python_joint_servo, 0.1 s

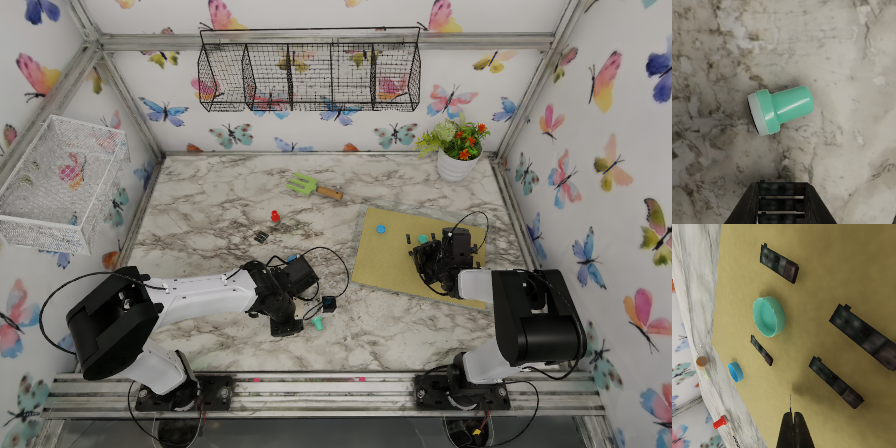R joints 2 88 26 15 -16 74, 335 -246 35, 66 29 -69, -63 -27 -73, 1. L joints -55 90 48 -38 5 27, 148 70 36, 3 -18 -98, -99 -13 -1, 31. Camera -142 -29 878, 57 0 -82, 0 -100 0
right.servo_j([0.038, 1.529, 0.454, 0.268, -0.272, 1.299])
right.gripper.move(0.001)
left.servo_j([-0.957, 1.565, 0.835, -0.671, 0.088, 0.472])
left.gripper.move(0.031)

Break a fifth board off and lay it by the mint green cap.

right.gripper.move(0.000)
left.servo_j([-0.958, 1.607, 0.819, -0.642, 0.086, 0.462])
left.gripper.move(0.020)
